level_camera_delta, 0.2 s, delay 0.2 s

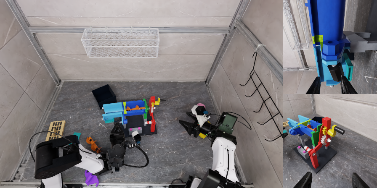R 213 656 400, -71 25 66, 68 0 73, 60. L -124 735 394, -10 5 99, 0 100 -5, 33. Camera 873, 0 76 65, 100 0 0

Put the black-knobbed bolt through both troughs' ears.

R500500500500500500501 L503492496488499496499
